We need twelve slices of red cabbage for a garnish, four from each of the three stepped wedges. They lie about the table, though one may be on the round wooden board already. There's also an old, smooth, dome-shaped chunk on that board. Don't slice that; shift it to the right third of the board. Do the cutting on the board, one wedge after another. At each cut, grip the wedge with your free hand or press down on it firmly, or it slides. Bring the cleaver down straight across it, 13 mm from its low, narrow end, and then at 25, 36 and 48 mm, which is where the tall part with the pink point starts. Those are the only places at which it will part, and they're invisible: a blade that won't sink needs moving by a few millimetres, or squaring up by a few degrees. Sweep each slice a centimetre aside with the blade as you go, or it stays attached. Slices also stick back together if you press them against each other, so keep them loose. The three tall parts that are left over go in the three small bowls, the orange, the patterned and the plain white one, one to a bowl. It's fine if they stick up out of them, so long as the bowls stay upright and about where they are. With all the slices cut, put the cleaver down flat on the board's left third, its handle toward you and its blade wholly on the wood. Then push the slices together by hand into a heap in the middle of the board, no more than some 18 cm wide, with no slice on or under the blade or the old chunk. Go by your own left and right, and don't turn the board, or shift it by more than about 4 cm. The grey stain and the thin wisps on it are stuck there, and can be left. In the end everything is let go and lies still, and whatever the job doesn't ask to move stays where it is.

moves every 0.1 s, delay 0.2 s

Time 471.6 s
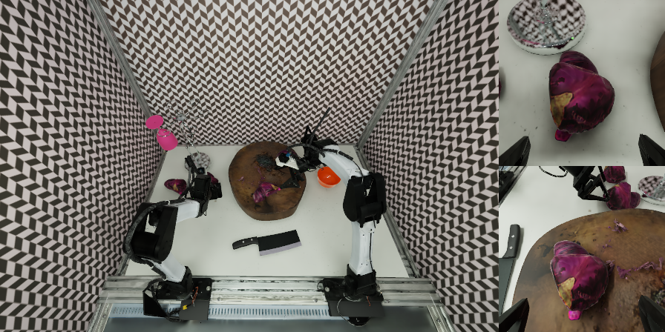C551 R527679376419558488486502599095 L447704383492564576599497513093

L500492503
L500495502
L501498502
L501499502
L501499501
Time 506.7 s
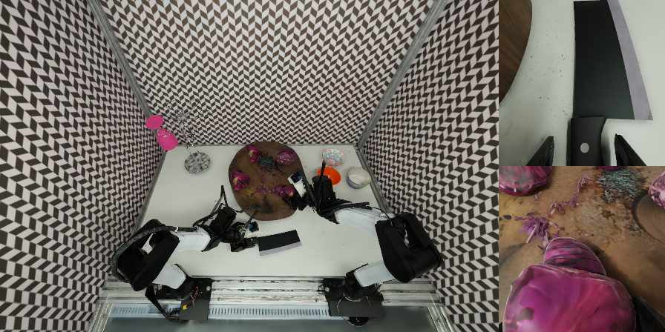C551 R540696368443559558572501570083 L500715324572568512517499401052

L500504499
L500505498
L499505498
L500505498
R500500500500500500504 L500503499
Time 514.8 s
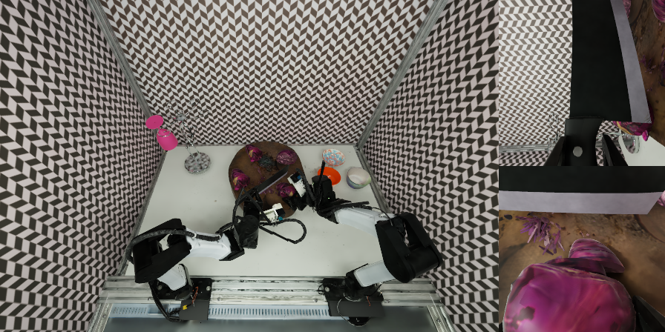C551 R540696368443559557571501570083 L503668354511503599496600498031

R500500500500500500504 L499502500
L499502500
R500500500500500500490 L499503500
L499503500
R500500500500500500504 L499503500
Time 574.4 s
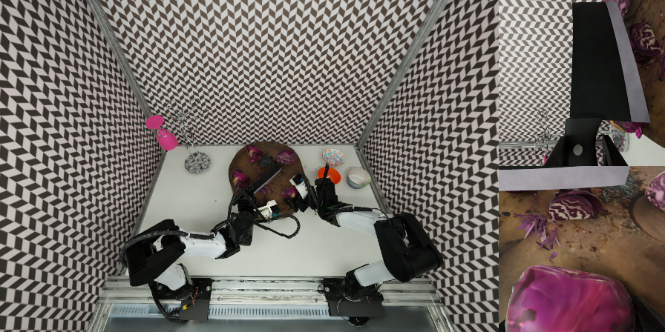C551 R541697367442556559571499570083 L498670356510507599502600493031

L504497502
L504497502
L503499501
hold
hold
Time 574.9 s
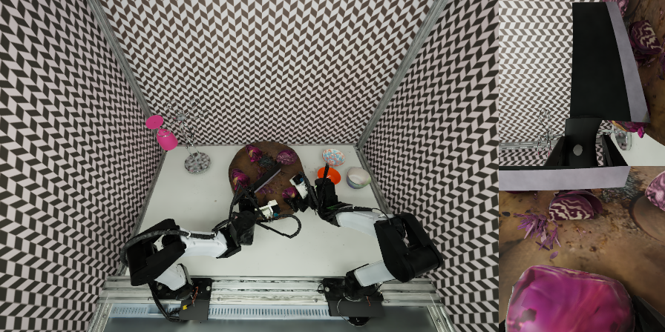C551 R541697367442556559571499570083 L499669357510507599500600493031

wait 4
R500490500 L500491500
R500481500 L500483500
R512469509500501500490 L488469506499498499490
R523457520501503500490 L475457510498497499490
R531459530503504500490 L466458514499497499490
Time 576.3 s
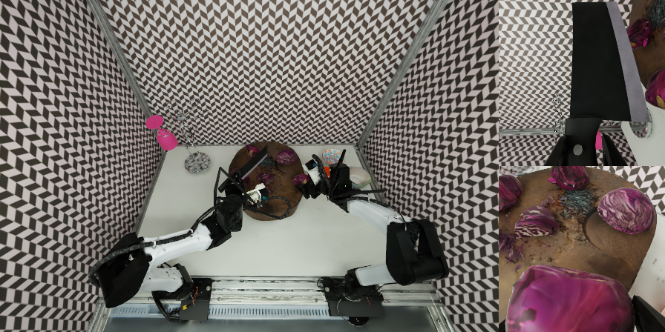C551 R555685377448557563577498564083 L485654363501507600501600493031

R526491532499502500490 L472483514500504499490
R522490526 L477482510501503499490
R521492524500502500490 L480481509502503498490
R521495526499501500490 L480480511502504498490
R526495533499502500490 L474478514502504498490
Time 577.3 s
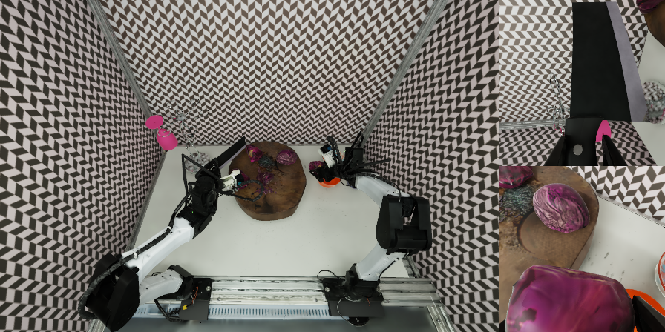C551 R574685396456562564582500557083 L464650374498510599500599490031

R524498525499503500493 L485483508503503499490
R522499525498502500490 L491484507503504499490
R527498533498503500490 L488483509503504499490
R522499525 L488485507503503499490
R524502524499503501504 L495488505502503499490
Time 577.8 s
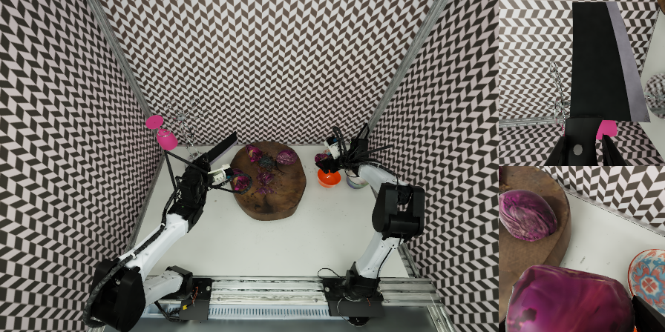C551 R584685407460564565585500553083 L454647379496510599500599490031

R524504525498503501500 L504491501502504499490
R528505533498504500490 L506492501502504499490
R523503525499503500490 L504491500502503499490
R523508522499503500490 L503491500502503499490
R524512524498504500504 L503491500503502499490
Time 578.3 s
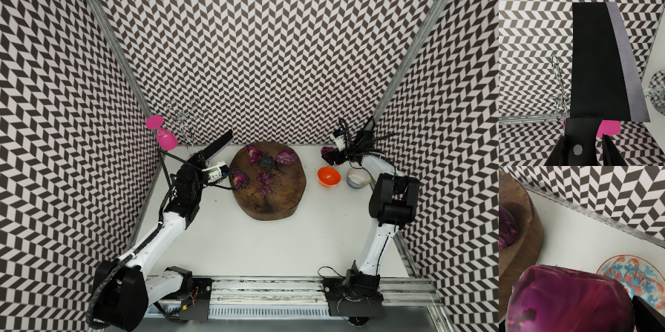C551 R594686418464566566588501548083 L451646380496510599501600490031

R528515531498505500500 L501493500
R524513524499504500490 L500495500
R518519514498503500490 L499495500
R512522509 L499495500
R510522510500502500504 L499495500
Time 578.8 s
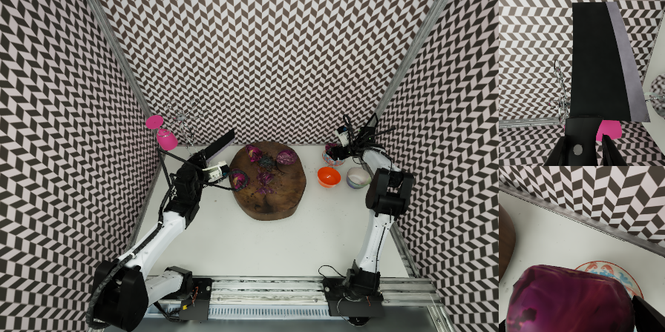C551 R602691427467567566590501544083 L452645381499510600501600490031

R510519511 L499495500
R509515510502502499490 L499496499
R508512509503502499490 L499498499
R507511507503501499490
R507513506502501500504
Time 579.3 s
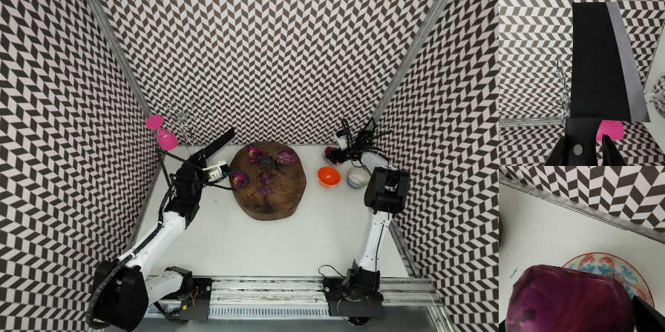C551 R603698428467569565590503543083 L452644381499508600501600492031

R506517504
R506520503500501500490
R505520502
R505517502
R506513502501501500504
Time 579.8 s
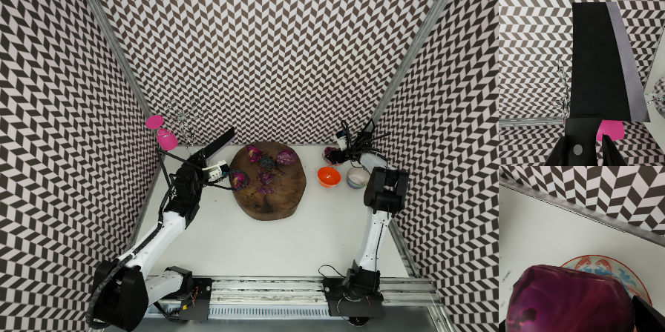C551 R604700429468568566590501543083 L452644381499508600501600492031

R506510503
R505510502501501500490
R505509501
R505509501
R504508501500501500504
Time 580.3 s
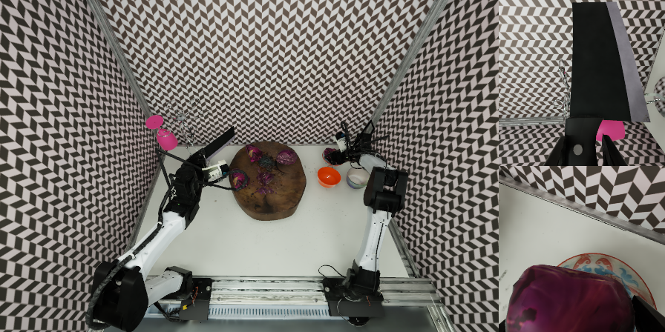C551 R604702429468567566590501543083 L452644381499507600502600493031

R503506501
R501503500500501500490
hold
hold
R500498501500500501504
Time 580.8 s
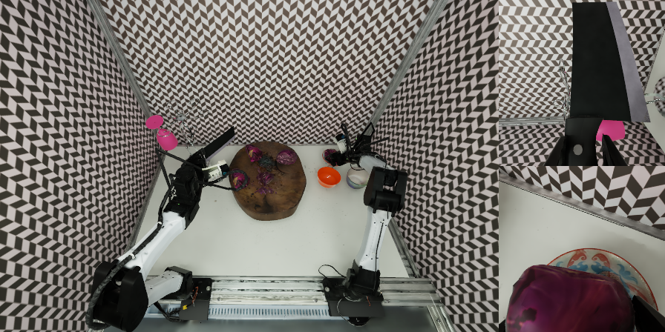C551 R605705429468567567591501542083 L452644381499507600502600493031

hold
R499498501500500501490
hold
R499498500500500501504
hold
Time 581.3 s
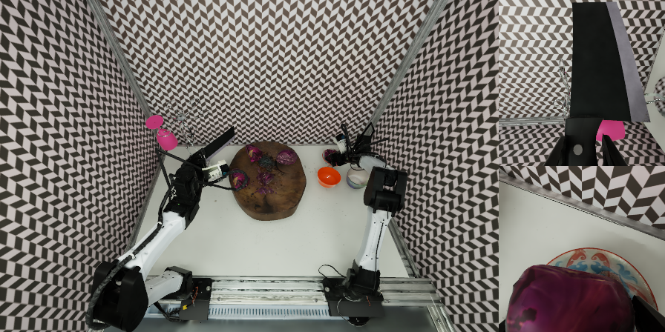C551 R605705429469567567591501542083 L452644381499507600502600493031

R499498500500500500490
hold
R499498500500500500504
R499498500
R500498500500500500490
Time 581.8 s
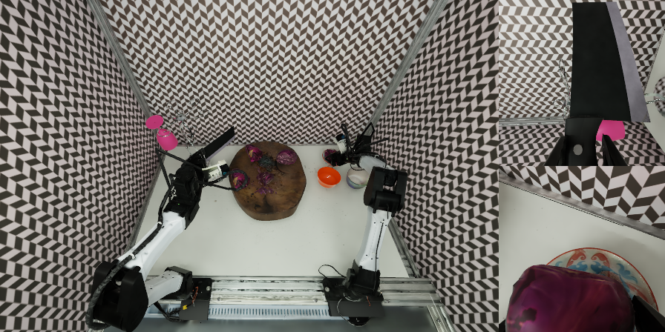C551 R605705429469567567591501542083 L452644381499507600502600493031

R500499500
R500498500500499500504
hold
R499498501500499500490
hold
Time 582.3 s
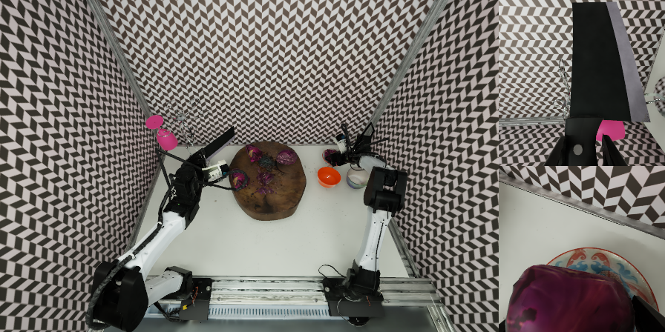C551 R605705429468568567591501542083 L452644381499507600502600493031

R500499501501499500504
hold
R500501500500500500490
hold
R500501500500500500504
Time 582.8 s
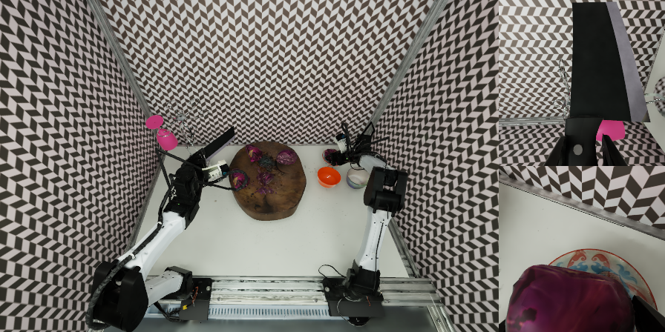C551 R605704430468568567591502542083 L452644381499507600502600493031

R500501500500500500514
R500501500500500500512
R500501500500500500509
hold
hold
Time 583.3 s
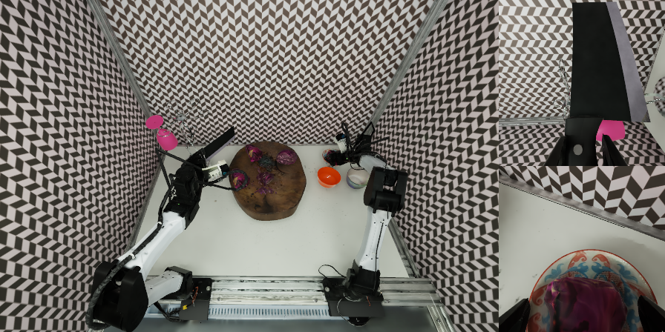C551 R605704430468567567591502542093 L452644381499507600502600493031

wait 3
R500492500
R501483500
R501468500
R500457498
R495449496
R490443493
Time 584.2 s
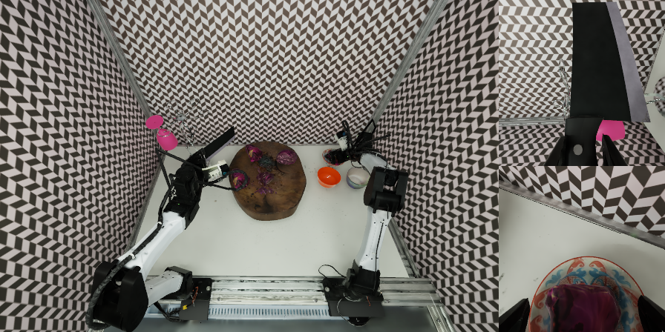C551 R605700431468567567591501542093 L452644381499507600502600493031

R476449491500501500500
R465455489501502500500
R454463489502503500500
R463476491
R466484492501504501500
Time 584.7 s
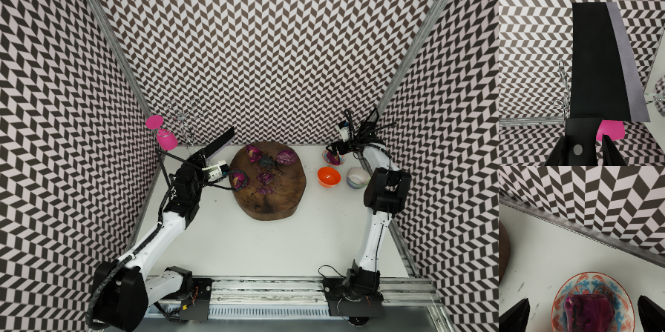C551 R600685431468566568591501542093 L452644381499507600502600493031

R469486493502506500500
R466485492502507500500
R474479495504506500500
R468474496505506500500
R467475495505507500500
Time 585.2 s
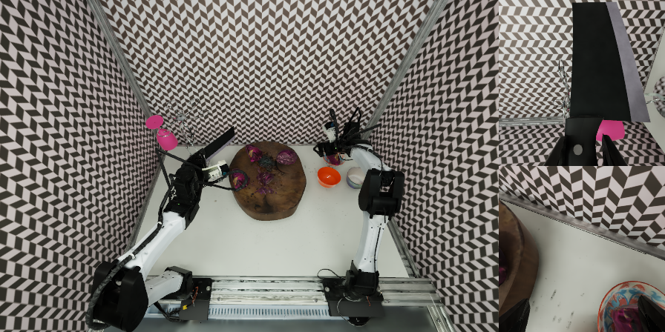C551 R584685429468567567591503541094 L452644381499507600502600493031

R463477493504507500500
R472479494504506500500
R471480494504506500500
R471481493504508500500
R465480492504508500500
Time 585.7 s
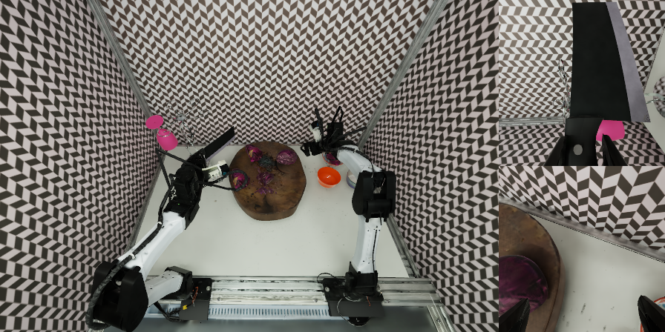C551 R569683428469566568592502540094 L452644381499507600502600493031

R474480493504507500500
R471478493505506501500
R471479493505508501500
R466479492505508500500
R476479493505507500500
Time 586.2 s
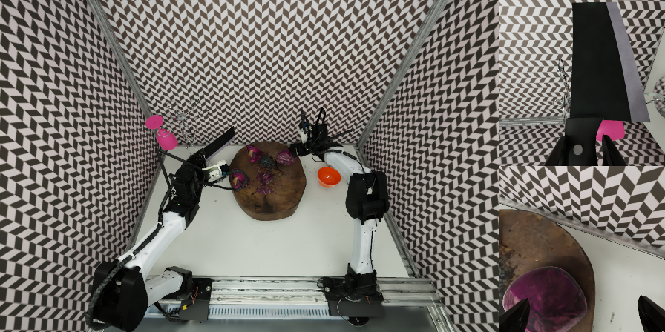C551 R555682426471566570593502537094 L452644381499507600502600493031

R472479493505507501500
R472479494505508501500
R466479494505509501500
R475479497505507501500
R471481497505506501500
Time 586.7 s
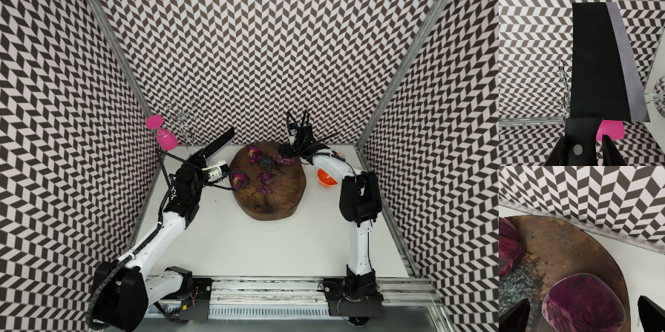C551 R541682423475565571594501533094 L452644381499507600502600493031

R471488497504507501500
R466494496503508500500
R475499497502507500500
R471503495501506499500
R475504495500507499500
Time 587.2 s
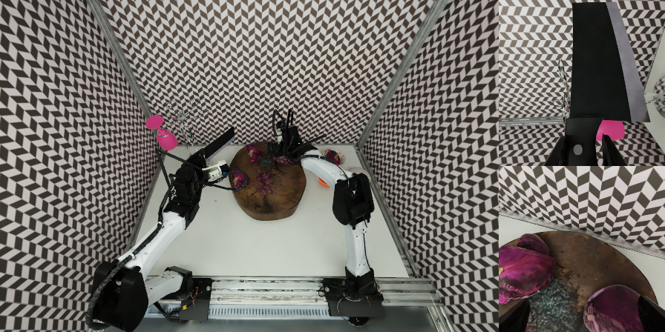C551 R527676422475561576595500531094 L452644381499507600502600493031

R475502497501508499500
R477502496501507499500
R484502495500506499500
R489502497500506499500
R493502498500506499500
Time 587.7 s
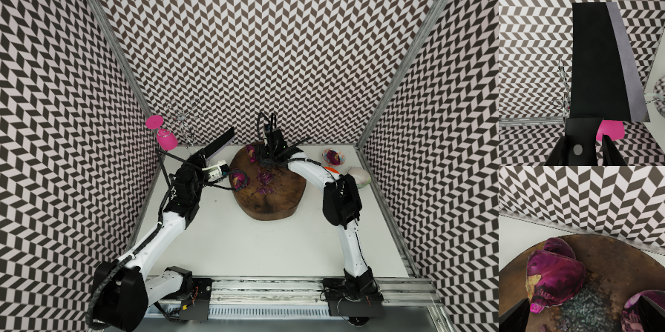C551 R514677420477560577596500529094 L452644381499507600502600493031

R493502499501506499500
R492503497500505499500
R492502497500504499500
R493502497500504498500
R494501497500504498500
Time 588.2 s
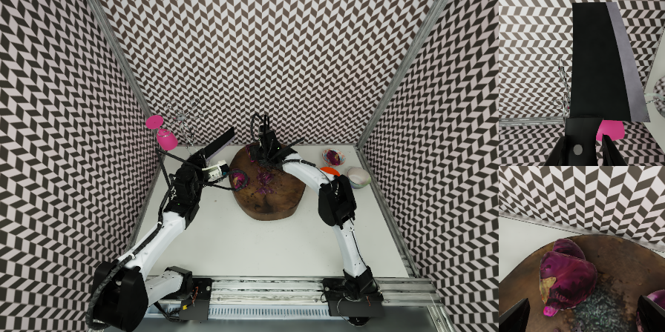C551 R510678419478560577596501526094 L452644381499507600502600493031

R494501497500504498500
R496502498500504499500
R499502498500504499500
R501503499500504499500
R502502499500503498500
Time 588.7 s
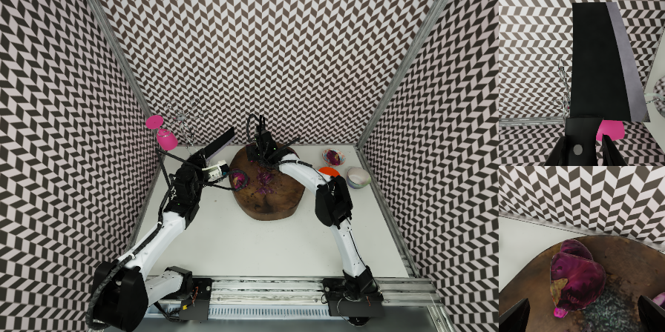C551 R506678419479559578597501526094 L452644381499507600502600493031

R502502499500503498500
R501502499500503498500
R501502499
hold
hold
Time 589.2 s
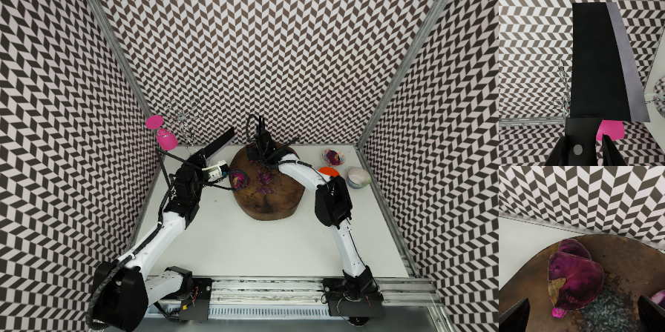C551 R507678419481560578597500524094 L452644381499507600502600493031

hold
hold
hold
hold
R496504503500501500500
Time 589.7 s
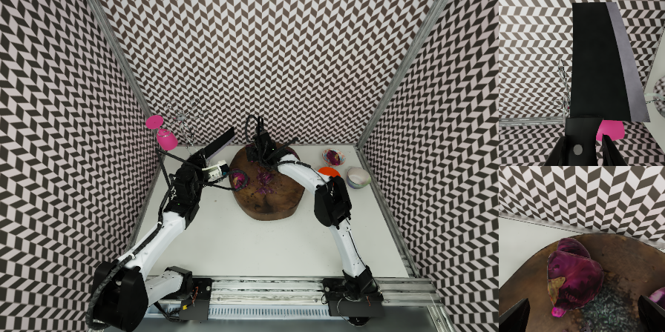C551 R507678418482560578597499523094 L452644381499507600502600493031

R493507506
R492516511500502500500
R492525513
R494530515
R495528515
R497518513
